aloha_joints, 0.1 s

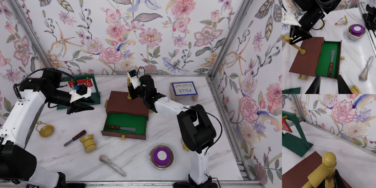R joints 30 112 78 13 -7 -3, 489 5 184, 73 58 -36, 62 -79 -1, 15. L joints -2 87 89 -77 54 81, 286 160 280, 13 -81 -57, -99 -6 -14, 29. Camera -144 -53 865, 64 0 -77, -1 -100 0
[-0.033, 1.512, 1.549, -1.347, 0.941, 1.419, 0.31, 0.528, 1.948, 1.355, 0.226, -0.128, -0.049, 0.16]

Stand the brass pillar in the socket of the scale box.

[-0.033, 1.512, 1.549, -1.346, 0.941, 1.419, 0.31, 0.528, 1.955, 1.336, 0.257, -0.125, -0.048, 0.00]
